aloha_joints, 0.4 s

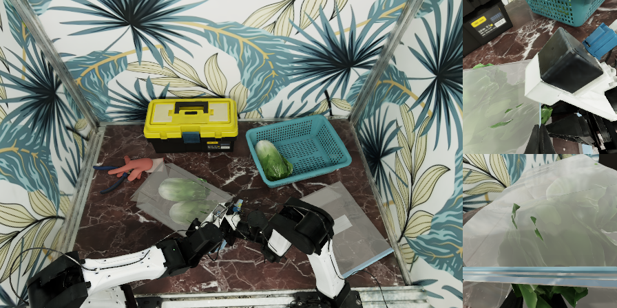R joints 45 122 30 77 -23 8, 257 47 46, 35 91 -23, 88 -40 -24, 24. L joints -63 76 36 -3 -32 -10, 234 43 118, 74 -30 -60, -53 -82 -23, 1. Camera -97 2 996, 56 -2 -83, -3 -100 1
[-1.108, 1.333, 0.622, -0.054, -0.561, -0.174, 0.01, 0.780, 2.126, 0.516, 1.349, -0.399, 0.135, 0.26]

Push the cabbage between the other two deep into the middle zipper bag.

[-1.103, 1.325, 0.617, -0.056, -0.535, -0.171, 0.00, 0.798, 2.196, 0.606, 1.437, -0.341, 0.150, 0.25]
